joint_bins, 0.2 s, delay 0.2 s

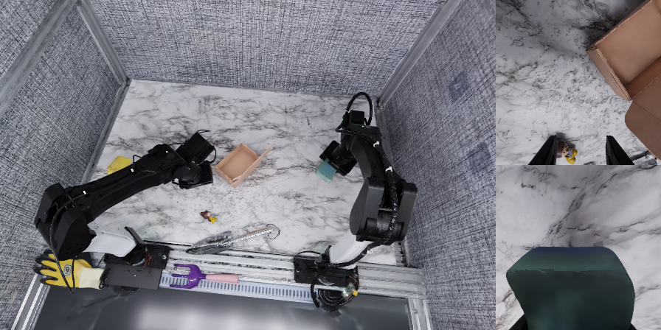R joints -4 100 75 -57 -4 32, 347 -314 96, 15 5 -99, -57 -81 -13, 55. L joints -39 82 60 -50 -1 -55, 239 113 119, 26 -18 -95, 25 -94 24, 42. Camera -106 -50 915, 46 3 -89, 9 -100 2

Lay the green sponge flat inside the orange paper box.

139 141 147 124 128 139 147 120 127 127 129 119 137 118
